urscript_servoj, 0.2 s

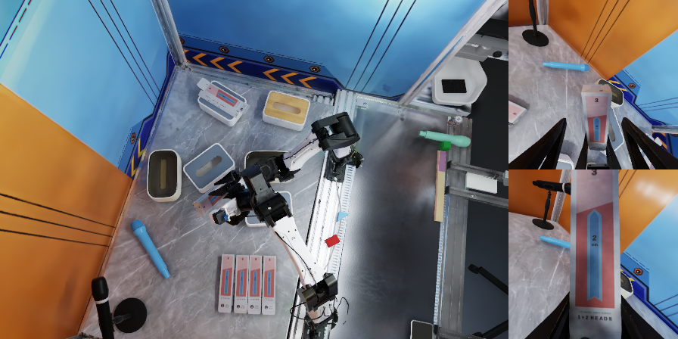R joints 33 104 44 53 4 -29, 422 -45 164, 87 48 -11, 47 -73 50, 48. L joints -49 112 114 -54 -48 -78, 403 27 278, 83 18 -52, 46 -75 48, 76. Camera 250 190 1299, 6 -28 -96, -98 -20 0
servoj([0.5830, 1.8107, 0.7655, 0.9243, 0.0615, -0.5104]) # right
rq_move(124) # right
servoj([-0.8619, 1.9567, 1.9827, -0.9364, -0.8358, -1.3645]) # left
rq_move(48) # left

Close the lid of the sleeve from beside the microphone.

servoj([0.5836, 1.8077, 0.7660, 0.9212, 0.0605, -0.5091]) # right
rq_move(155) # right
servoj([-0.8645, 1.9598, 1.9952, -0.9459, -0.8579, -1.3767]) # left
rq_move(47) # left
